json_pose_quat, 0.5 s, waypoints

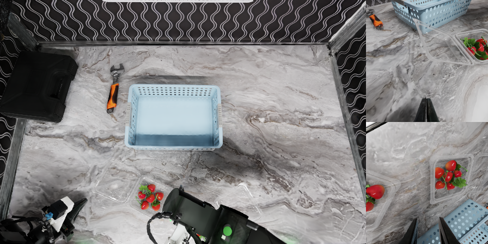R 167 22 100, 18 35 -92, 42 82 39, 28. L 178 308 45, 66 -58 -47, -67 -75 -1, 0. Camera 179 29 772, 32 -2 -95, -1 -100 2
{"right": {"position": [0.167, 0.022, 0.100], "rotation": [0.046, 0.232, 0.952, 0.195], "gripper": 0.028}, "left": {"position": [0.178, 0.308, 0.045], "rotation": [0.180, 0.802, -0.307, 0.480], "gripper": 0.000}}

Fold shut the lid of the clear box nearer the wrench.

{"right": {"position": [0.187, 0.053, 0.044], "rotation": [0.052, 0.223, 0.950, 0.213], "gripper": 0.027}, "left": {"position": [0.182, 0.306, 0.041], "rotation": [0.180, 0.802, -0.306, 0.480]}}
